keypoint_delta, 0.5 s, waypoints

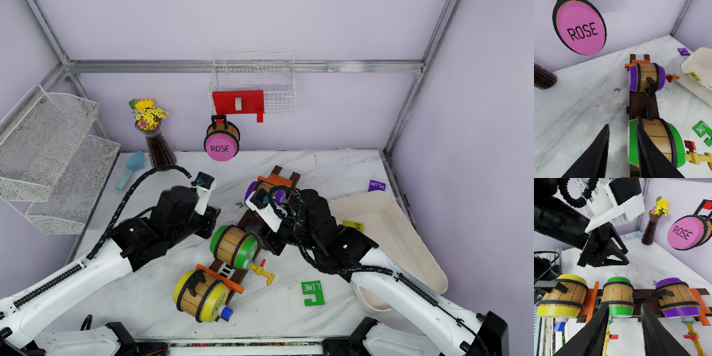R -29 609 364, -76 45 46, 50 -4 86, 38. L -147 643 426, 33 60 73, 91 1 -42, 34. Camera 884, 0 77 64, 100 0 0

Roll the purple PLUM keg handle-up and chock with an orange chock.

R560473608514532481514529491 L593557536494522480503523479
